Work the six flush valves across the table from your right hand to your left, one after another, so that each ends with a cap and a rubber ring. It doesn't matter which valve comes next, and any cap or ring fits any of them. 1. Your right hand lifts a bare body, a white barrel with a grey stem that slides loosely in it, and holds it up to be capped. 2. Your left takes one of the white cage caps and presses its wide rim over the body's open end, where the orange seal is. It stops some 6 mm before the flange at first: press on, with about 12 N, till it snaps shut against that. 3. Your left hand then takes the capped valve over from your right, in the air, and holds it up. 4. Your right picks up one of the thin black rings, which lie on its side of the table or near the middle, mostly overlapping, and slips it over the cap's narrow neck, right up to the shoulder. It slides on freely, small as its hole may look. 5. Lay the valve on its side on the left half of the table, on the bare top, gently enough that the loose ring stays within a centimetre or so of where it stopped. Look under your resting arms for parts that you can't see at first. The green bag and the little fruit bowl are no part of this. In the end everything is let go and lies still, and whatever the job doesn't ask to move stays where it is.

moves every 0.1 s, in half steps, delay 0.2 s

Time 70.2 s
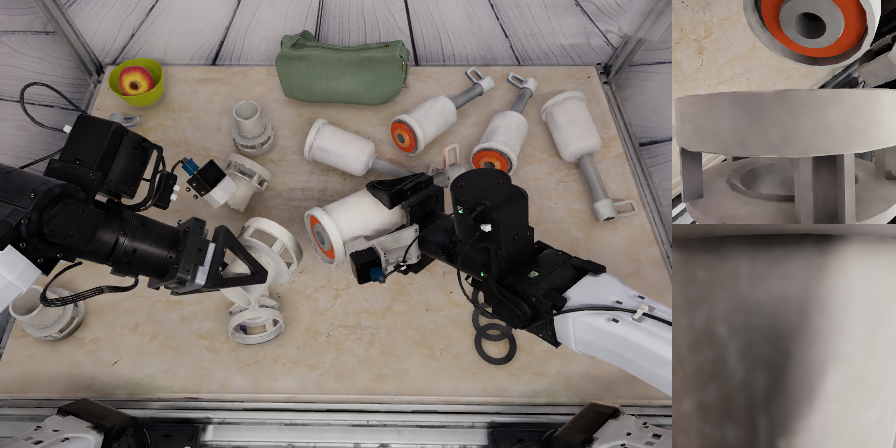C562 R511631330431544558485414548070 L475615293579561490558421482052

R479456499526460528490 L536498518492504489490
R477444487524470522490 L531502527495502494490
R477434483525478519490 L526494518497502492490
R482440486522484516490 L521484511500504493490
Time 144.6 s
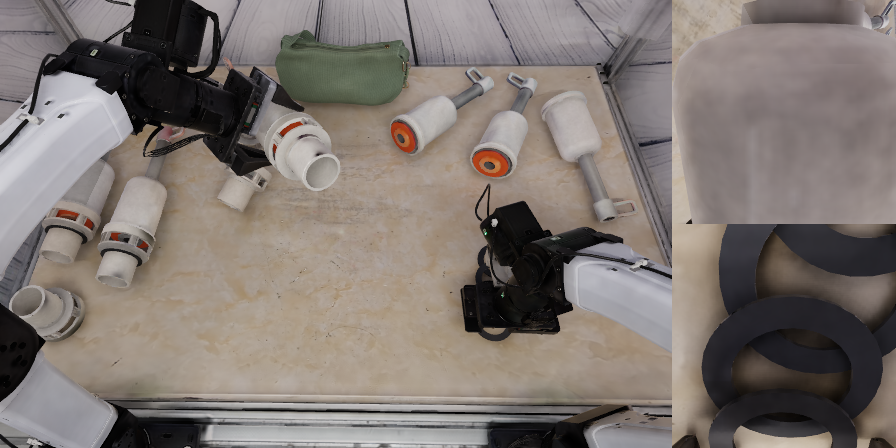C562 R561672295499600498600501495078 L482614347569568526545432557071

R504510489
R503510490
R503510490499498498469
R503508490499498498469
R504508489499498498483
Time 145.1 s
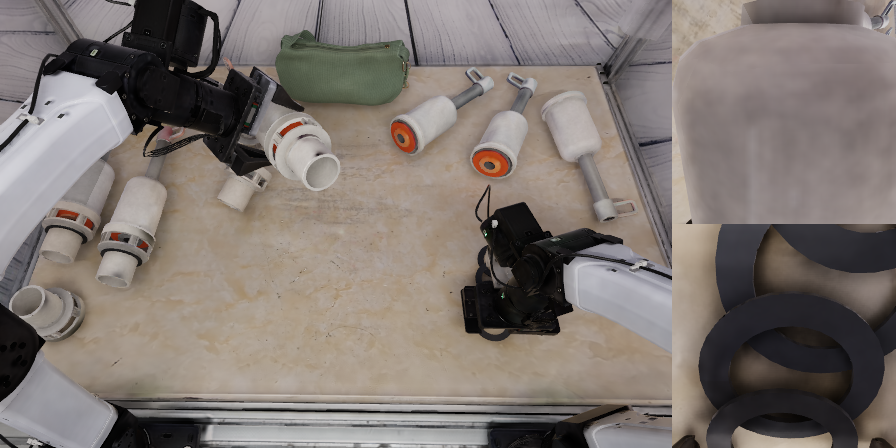C562 R561673295499600498600501495071 L482614347569568526545432557071

R504508489496498498484
R504508489496498498484
R504508489496500498484
R504508489
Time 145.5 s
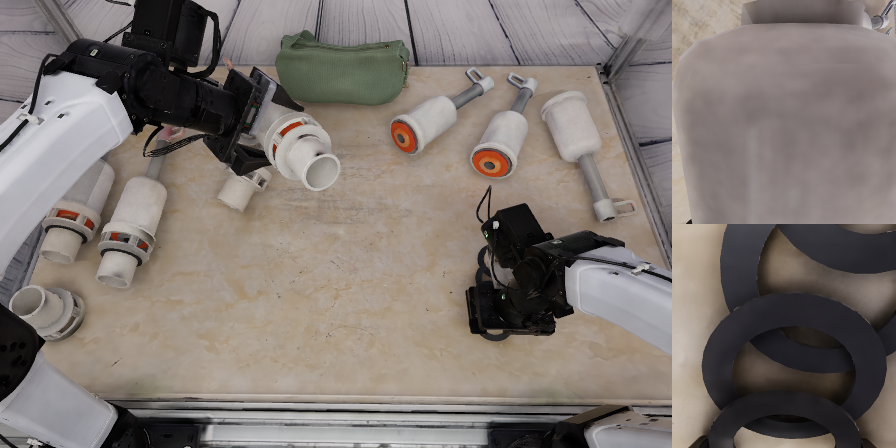C562 R561673295499600499600501496063 L482614347569568526545432557071

R504508489
R504508489
R504508489
R504508489
R504508489
R504508489
R504508489
R504508489
R504508489
R504508489
R504508489
R504508489
R507480477489500496490
R510452467485500494490
R496412475490498497490
R479378499501498502490
R436362531525494513490
R406364544537492519490
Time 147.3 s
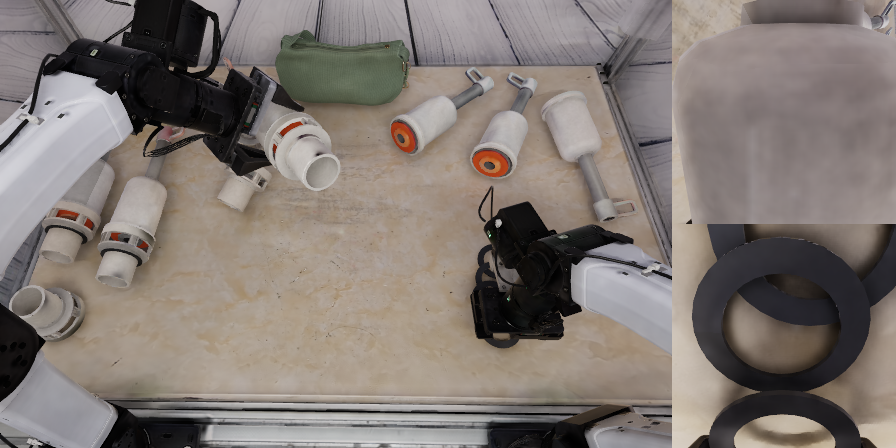C562 R561667292500600495600500497063 L482614347569568526545432557071

R387370543544488524490
R382370550547490525490
R382366553548490526490
R380362557552490528490
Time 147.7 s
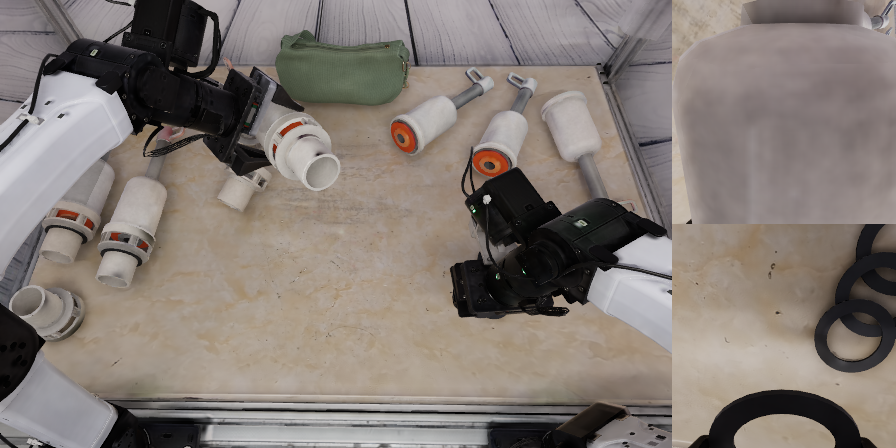C562 R547647299491599513599508508063 L482614347569568526545432557071

R379358562555488529490
R377356563556488530490
R374352566556488530490
R371350565557488532490
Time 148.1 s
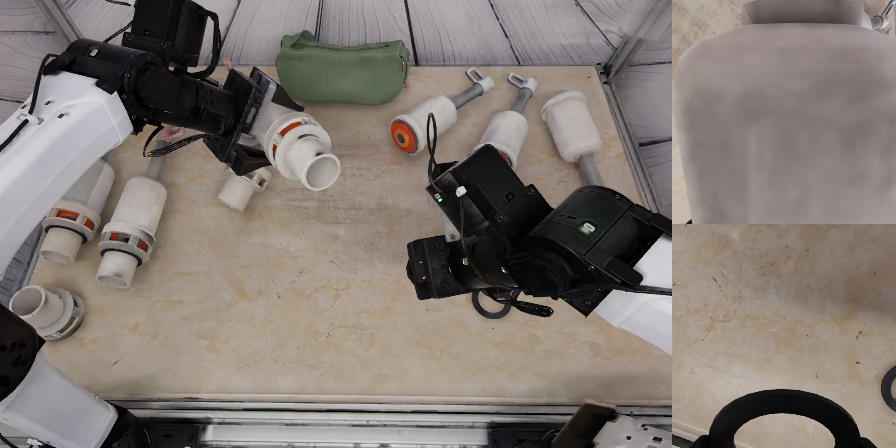C562 R527629305476592532596517523063 L482614347569568526545432557071

R374356566554488532490
R380362567551488531490
R411396558538492524490
R439424549527496519490
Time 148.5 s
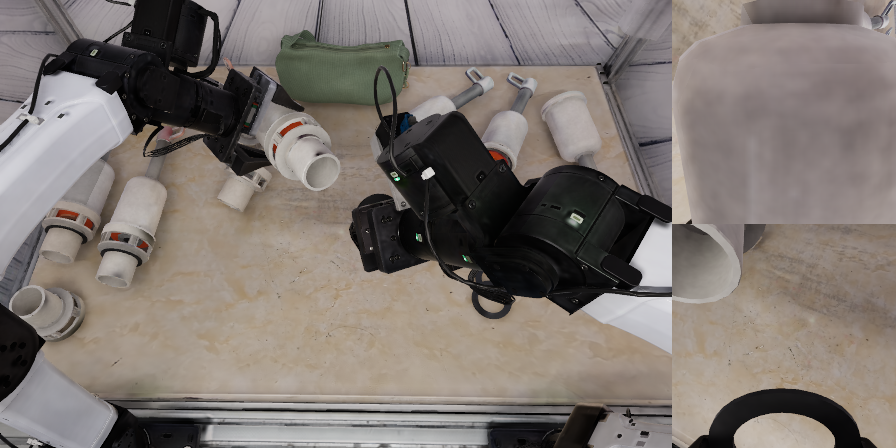C562 R508612312462579548590522537063 L482614347569568526545432557071

R467446533518500514490
R479452521514500512490
R483452518514502512490
R485452517513502513490
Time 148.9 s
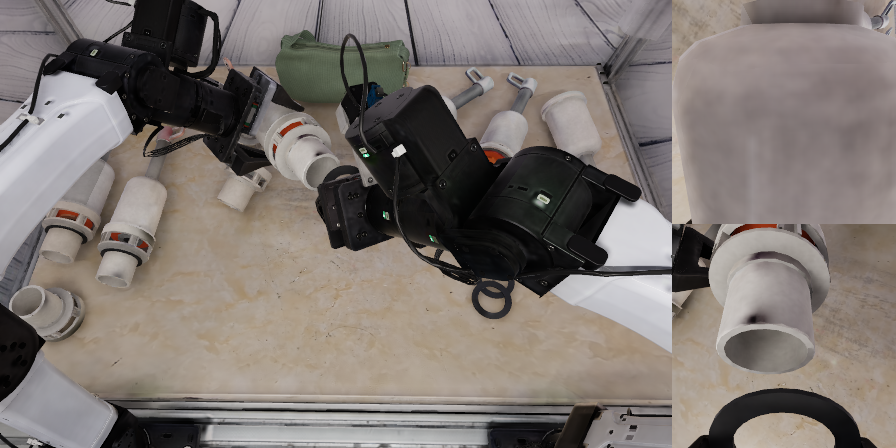C562 R500607317457573552588522542063 L482614347569568526545432557071

R485452517513502513490
R485454517513502513490
R487458515511502512490
R493474510508502507490
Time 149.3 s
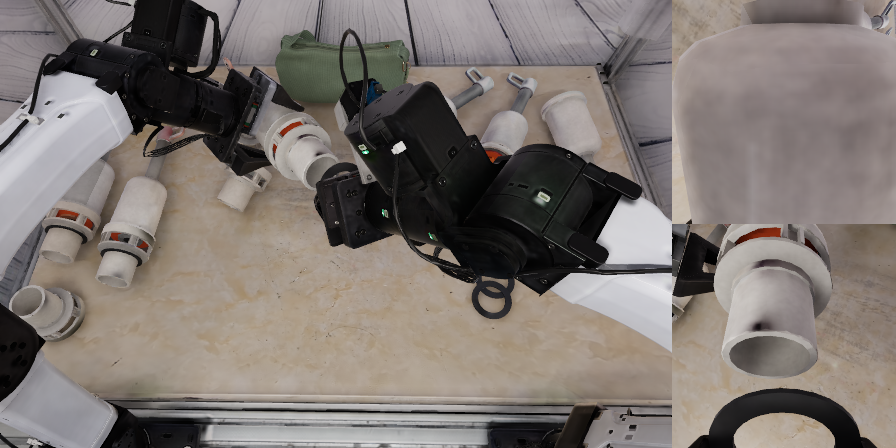C562 R499605318455572553588523542063 L482614347569568526545432557071

R496490505
hold
hold
hold
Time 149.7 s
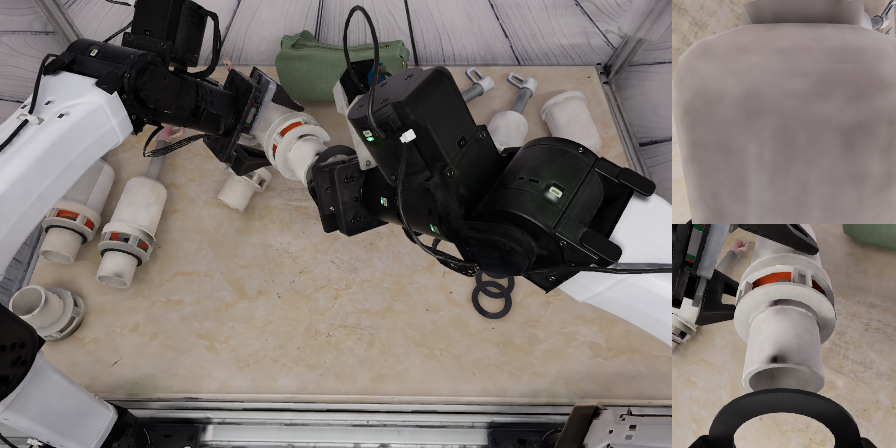C562 R498601320453567557587525543063 L482614347569568526545432557071

hold
R500504497
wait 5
R488514514500498500490
R476524531501498502490
R470528540
R470526540
R480516533
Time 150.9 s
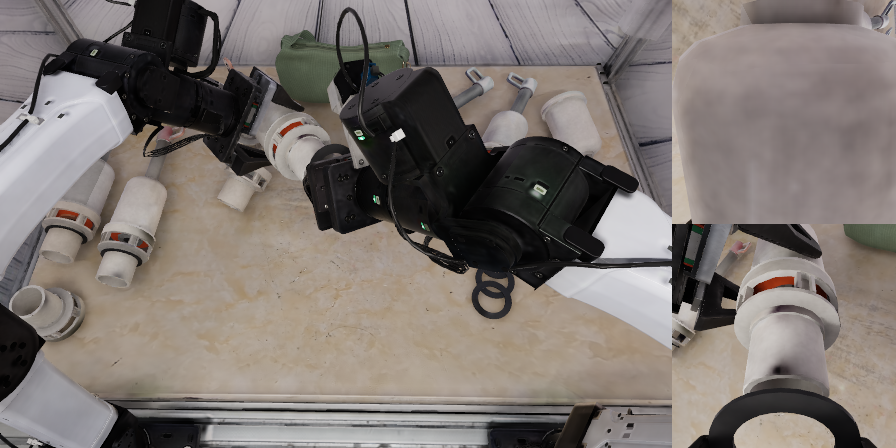C562 R496603322453567557587524543063 L482614347569568526545432557071

R485506524502496506490
R488506511502496506490
R490512503501496504490
R493526498
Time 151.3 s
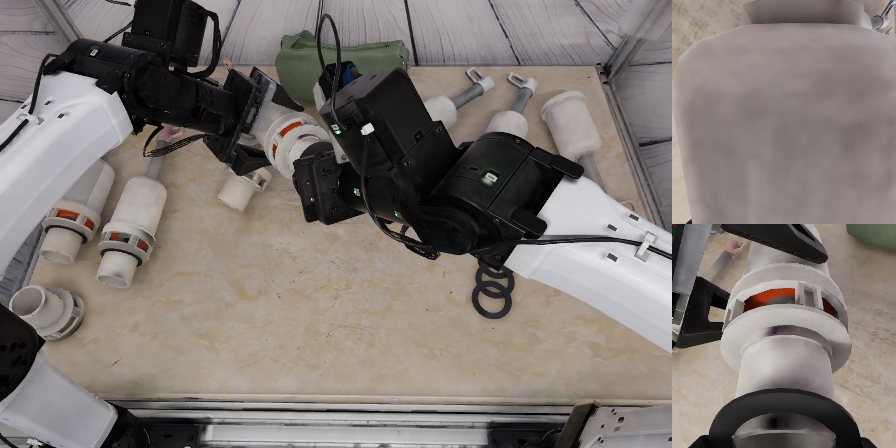C562 R493607326454568557587524543063 L482614347569568526545432557071

R495532494
R493524498513500507490
R496518498525504513490
R497510500536506518490 L503494498
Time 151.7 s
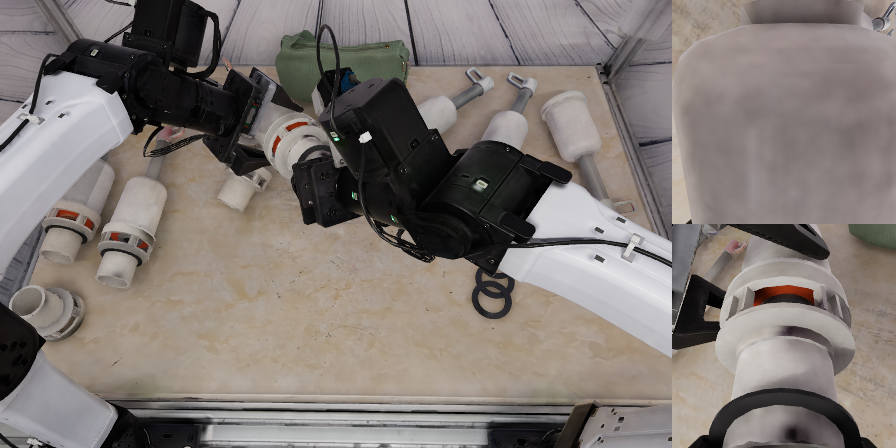C562 R492609327453567558587524543063 L482615348568568526546432557071

R496500505541508521490 L503490498
R494494515540510520490 L504490499
R491488524541510521490 L504490499501502494490
R487480535536510518490 L509490496501504494490
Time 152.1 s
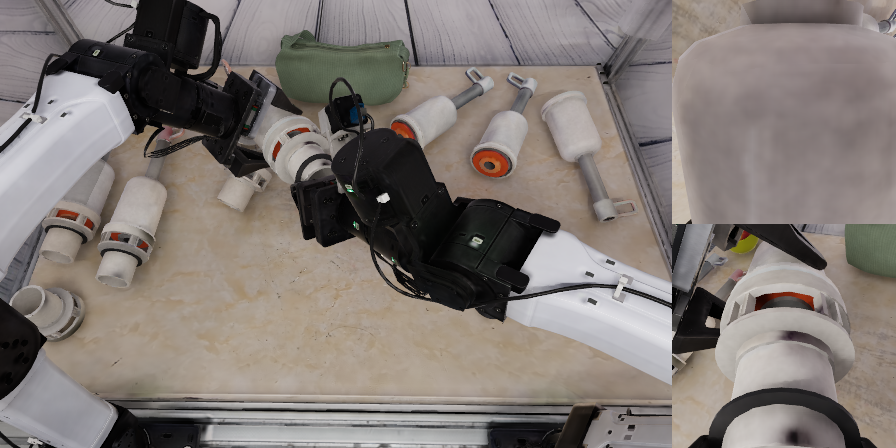C562 R492612327450553569586524544063 L481615348567569526547433558071

R486476538533508517490 L510492487498504494490
R483476543525506513490 L515496481495506496490
R478480547520504513490 L513500475492506496490
R477480545514502512490 L516502468489508496490
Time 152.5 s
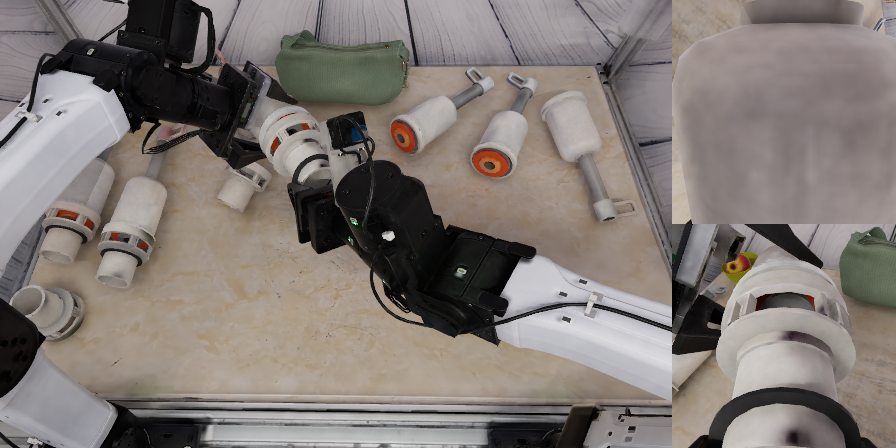C562 R490613329450541577587522545063 L480614351567567531545430555071

R478480544511502512490 L522502460485510494490
R485478537508500511490 L528502454484512492490
R489478531508500511490 L532502450481514492490
R491478527507500510490 L536504445480516490490
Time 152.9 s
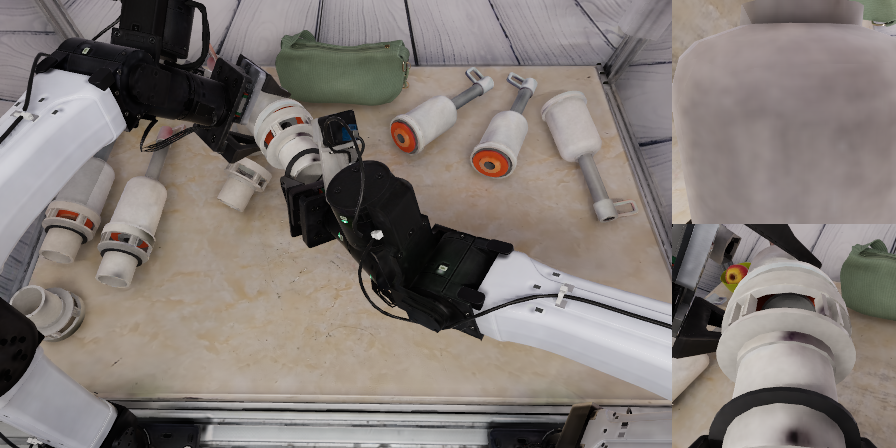C562 R488614332450537578587521545063 L477614354564568537545429554071

R492478526507500510490 L535504443479516489490
R492478526507500510490 L535504443479516489490
R492478526507500510490 L535504443479516489490
R492478526507500510490 L536504445479516489490
R492478526507500510490 L535504443479516489490
R492478526507500510490 L535504443479516489490
R491478524507500510490 L535504443479516489490
R491478524507500510490 L535504443479516489490
R491478524507500510490 L535504443479516489490
R491480524507500510490 L535504443479516489490
R491480524507500510490 L535504443479516489490
R491480524507500510490 L535504443479516489490
R491480524507500510490 L535504443479516489490
R500474513507500510490 L535504443479516489490
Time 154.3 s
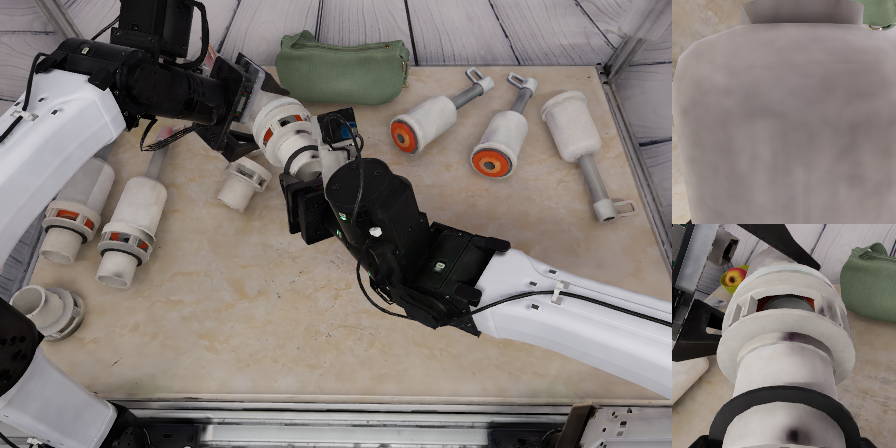C562 R488614333450537579587522545063 L477614355563568537545428553071

R508468501507500510490 L535504443479516489490
R521462481506502508490 L535504443479516489490
R531456464506502508490 L535504443479516489490
R538454454506502508490 L530506447480514493490
R539452452506504508490 L518506461485508497490
R538470454490500500490 L501506479490502500490
R542492456473498488490 L492504496
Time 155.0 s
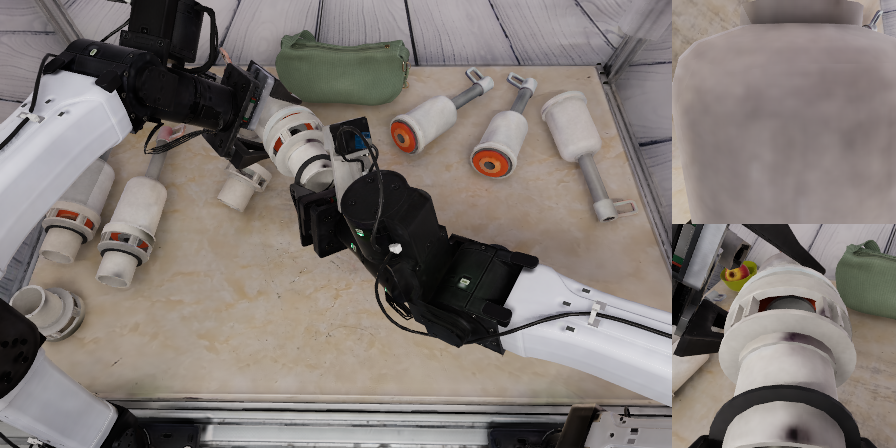C562 R492612327450537578587520545063 L482614349569566528545430555071

R545524450443492468490 L477502523509492508490
R543534444421484459490 L471502537516488511490
R523492470437486473490 L472504539516488511490
R509470496457490487490 L473504538516490511490
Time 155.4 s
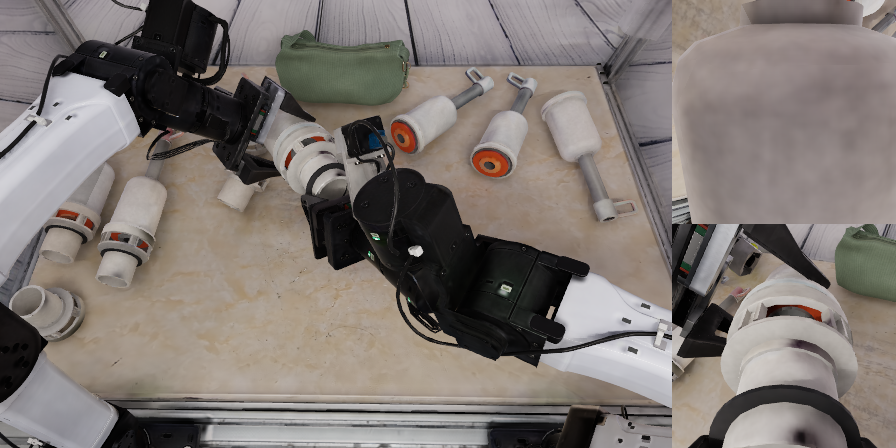C562 R495608321451549572587521545063 L486614343574565518545433559071

R504488492472494493490 L482504529514492509490
R506502488482494496490 L490504520510496507490
R509514486485496497490 L496504511506498505490
R507512490489498498490 L498504504
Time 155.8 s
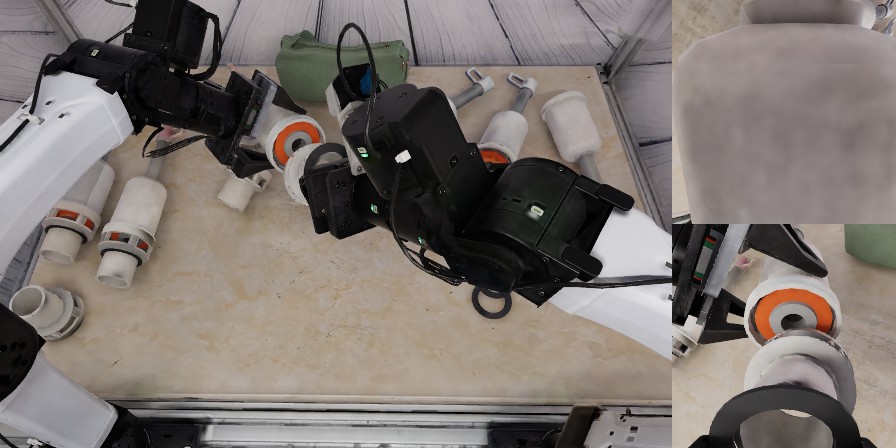C562 R496601321451563561586524545063 L483614346571567524545432558071

R506506495492500499490
R505502496493500500490
hold
hold
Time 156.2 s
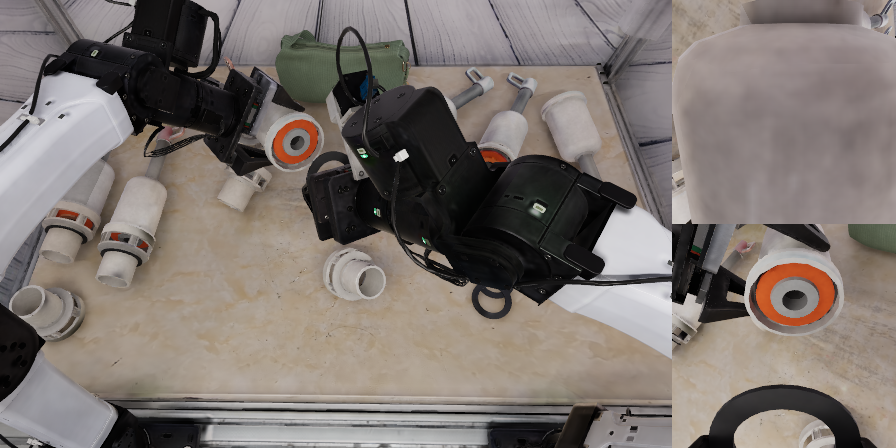C562 R496603319452566558586524545063 L482614347569567526546431556071

hold
hold
hold
hold
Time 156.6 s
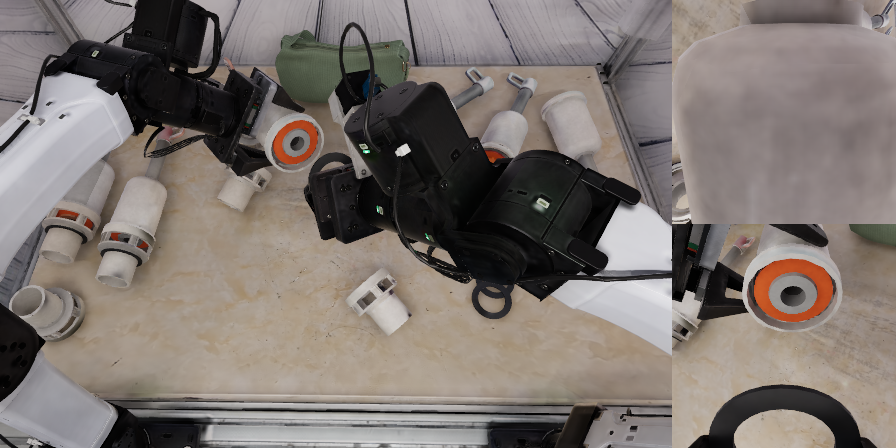C562 R497603319452567556586525544063 L482614347569567526546431557071

hold
R530518497494498495490 L506530485493512518490
R562536493486496488490 L511558472487524535490
R606564487477494480490 L519586463482536556490
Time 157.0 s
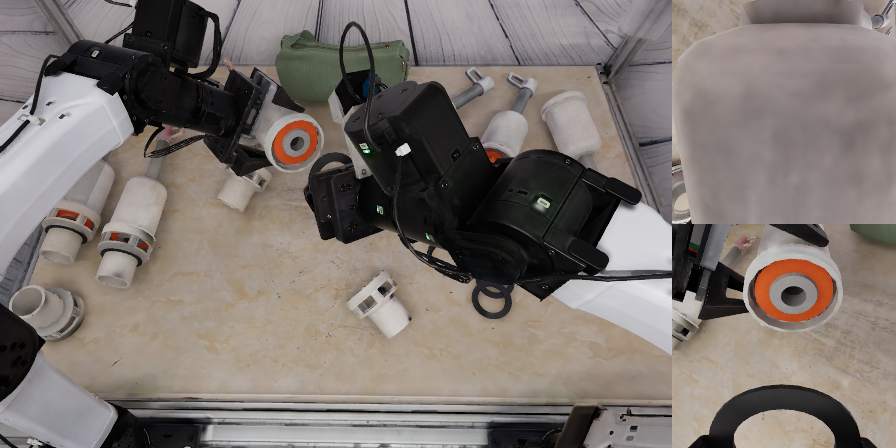C562 R497603319452567556586525544063 L482614347569568526546431556071

R635584475469490473490 L528612458479546571490
R645594472468486471490 L527622457481548580490
R642596472465484471490 L521618459483546583490
R637600471465482471490 L515608461489542584490
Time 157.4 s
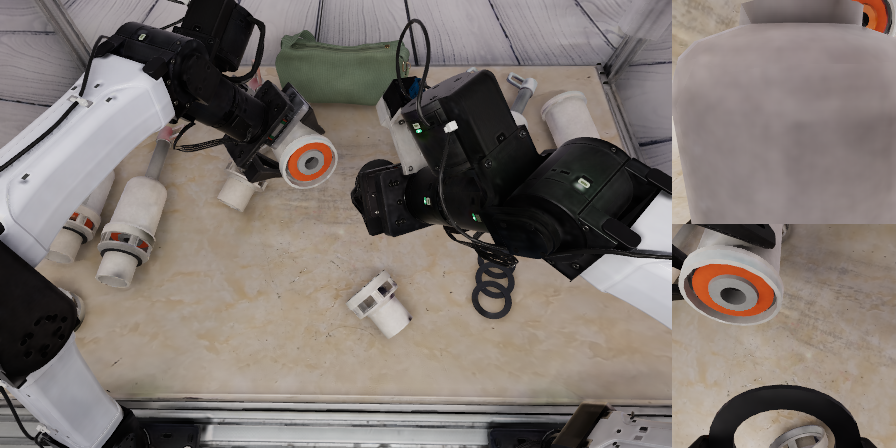C562 R514612321459577550590523538063 L488622344556582513569446547071

R634598471465482471490 L513602465494540585490
R635598473465480471490 L512602466497534582490
R635598473465480471490 L510604470501532580490
R636604477464480472490 L512602489507520555490
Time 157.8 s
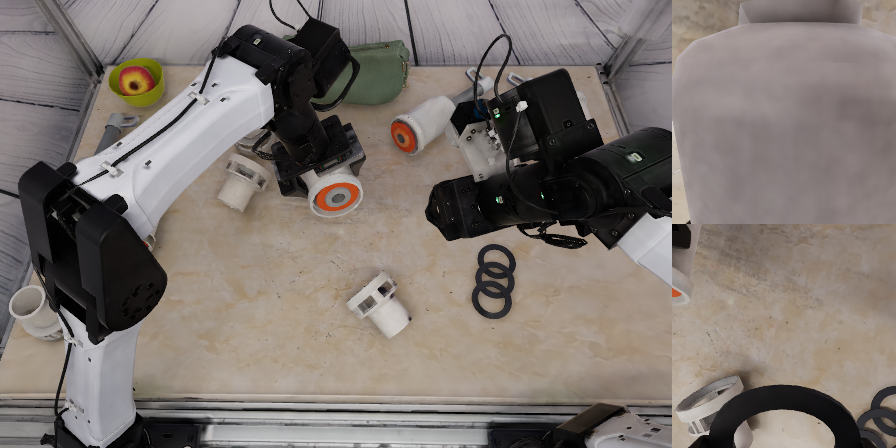C562 R539625322471589537593517533063 L498636340526596502592474528071

R635608475461482472490 L513596507510510530490
R635606475461482472490 L501588512507502515490
R637602476461482472490 L492586516504498509490
R635602475464484472490 L485574507500496513490
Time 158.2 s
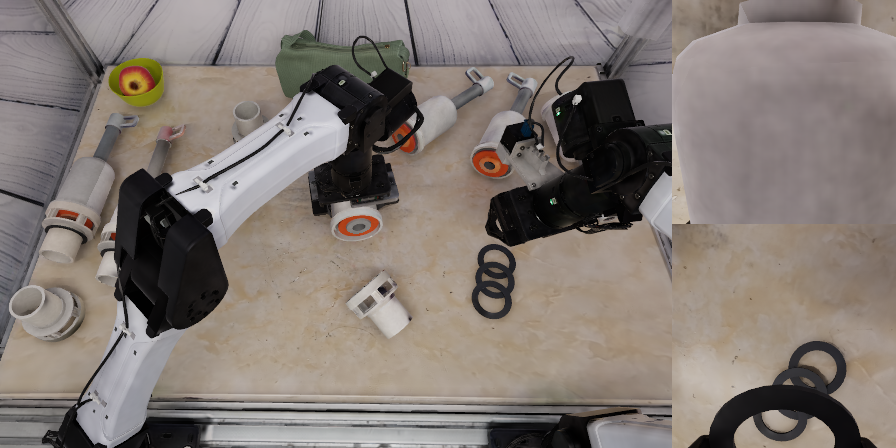C562 R563639322484596521595509529063 L506648337508600504599492514071

R631602478464486472490 L479562499497496515490
R592600488479488479490 L476542495497496515490
R557600502491492484490 L471538492495496516490
R522592499497492492490 L472532489492496516490
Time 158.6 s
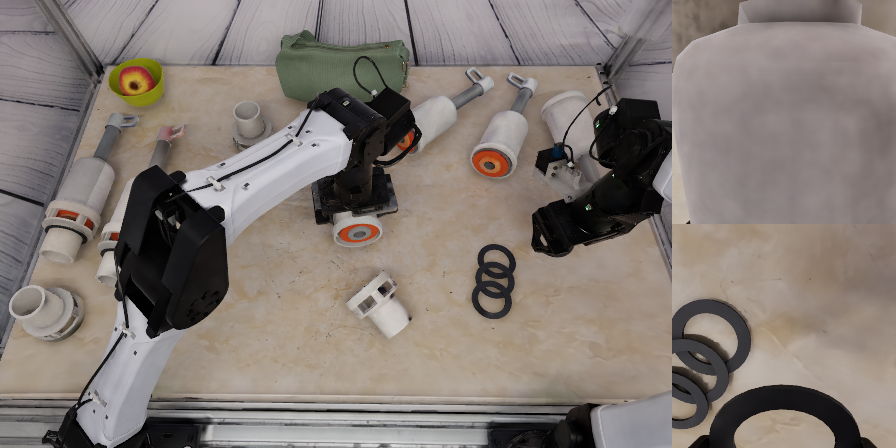C562 R586654322495600505596503528063 L506656338508600505599492514071

R503584498500494497490 L474526492494496515490
R497566487497494500490 L475522494494496515490
R495548476493494500490 L475522494495496514490
R493530475490494500490 L476522495495496514490
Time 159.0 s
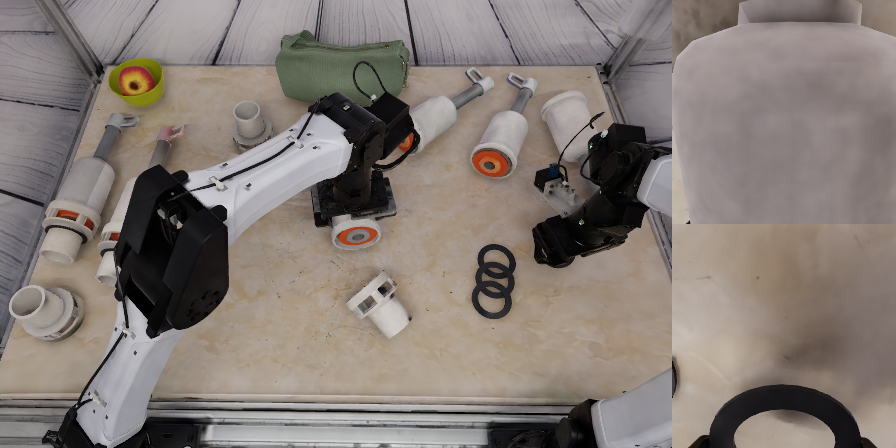C562 R591667323499600503596500528063 L506657337507600504599493514071

R493520470488494501490 L475522494494496515490
R493516468488494501490 L478522494495496514490
R493516468488494501490 L481520495494498512490
R493516468488494501490 L488514497496498508490
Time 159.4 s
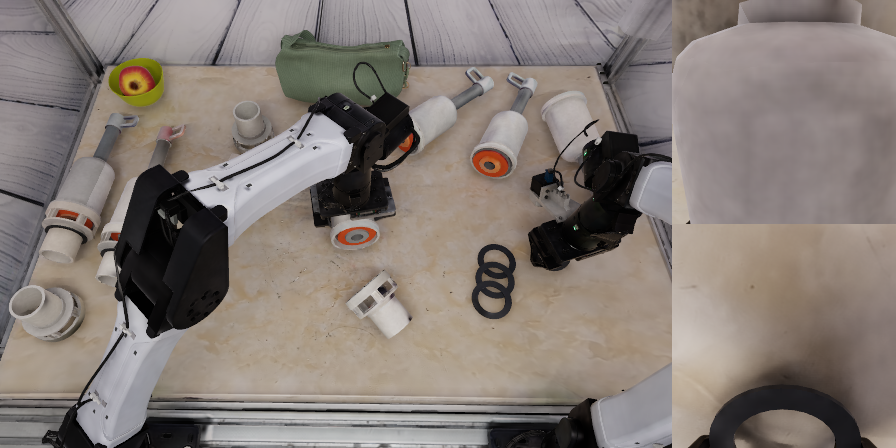C562 R591670323499600504596500528063 L505658337505600504599494514071

R493516468488494501490 L492506499
R493516468488494501515 L497498502501498502515
R493516468488494501515 L500498503500498500515
R494512472490496500513 L501498502500500500512
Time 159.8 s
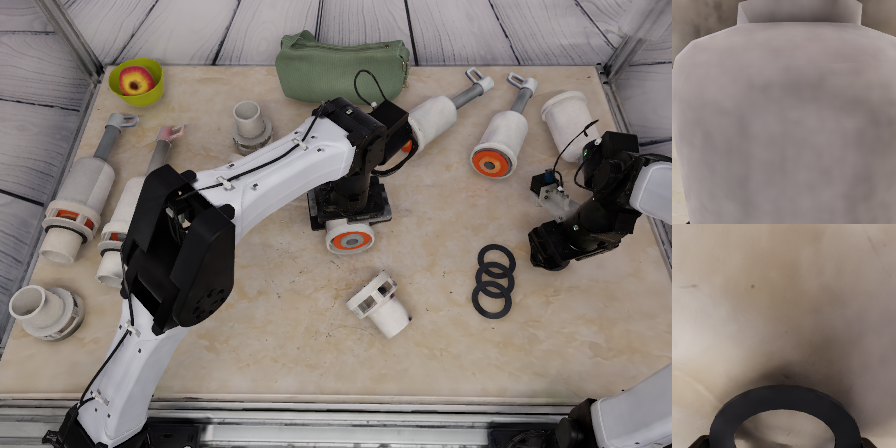C562 R591670323499600503596500529064 L503660336501600503599499515072

R495506484493496500500
R497502490 L499506496
R500500493 L499508496
R500502493 L499508496
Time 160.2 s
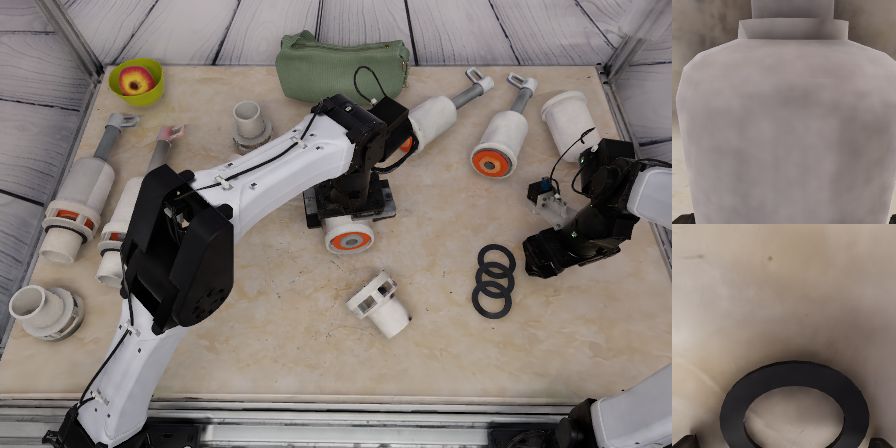C562 R590672320499600500595501530078 L503659337501600504599498515085

L500506497
L500504497
L500502497
hold
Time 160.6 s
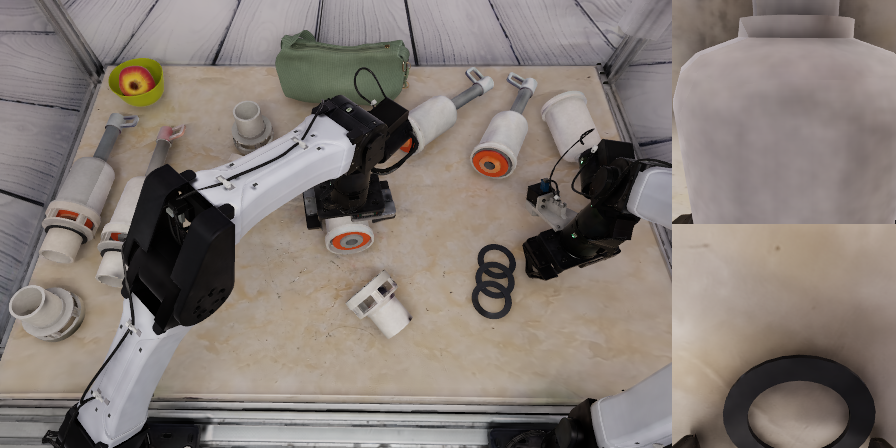C562 R590672319498600499595502531078 L503660337501600503599499515085

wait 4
R498472491496500501500 L496482491497500502500
R497444480491500502500 L491464484495500504500
R483414485494504502500 L487438483494500505500
R473388498500506500500 L488416484494500505500
R429396529512514499508 L487406490500502503500
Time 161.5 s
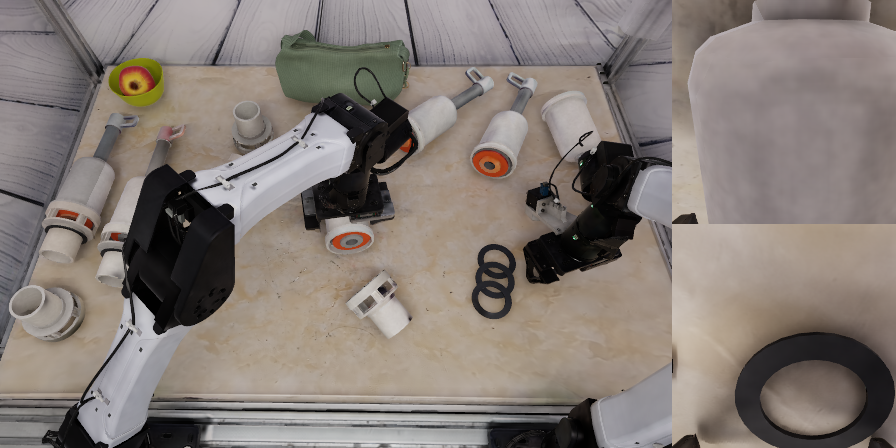C562 R589670316497600494595504531078 L502658336499600501599501515085

R389418549517522499508 L485410494501504502500
R357444554518524501500 L469416526528520491494
R348456555518528504500 L461410565559534478494
R348462555518530504500 L418422577577550476500
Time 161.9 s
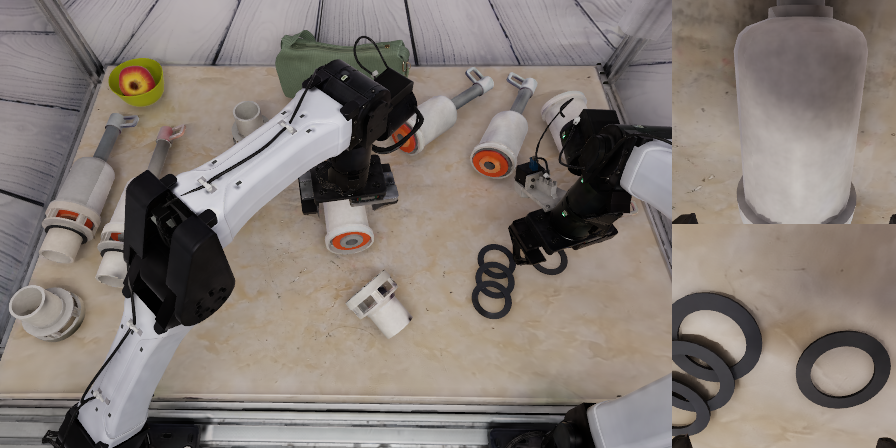C562 R578658321499600498595502531085 L502645336500600502599500514084

R350466557515530503500 L404414598597560472500
R350470554514528502500 L390430594597566476500
R350468554514528502500 L390452586593568484500
R353468552513526500500 L390468576587570489500
